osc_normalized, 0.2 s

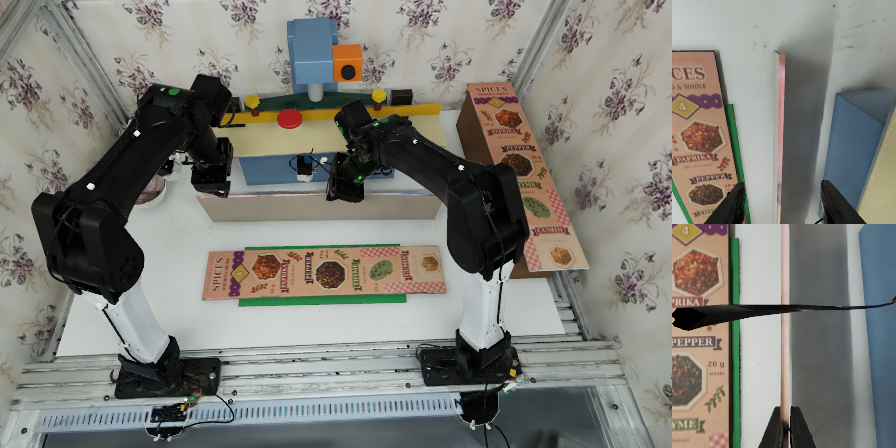R 358 -34 131, 8 47 -88, 100 -5 7, 4. L 358 192 191, 16 -2 -99, 99 0 16, 49. Camera -145 -25 840, 52 -2 -86, -4 -100 0

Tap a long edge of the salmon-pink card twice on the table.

[0.002, -0.001, 0.005, 0.006, 0.004, -0.006, 1.00, -0.003, -0.001, -0.003, 0.000, 0.000, 0.000, -0.10]
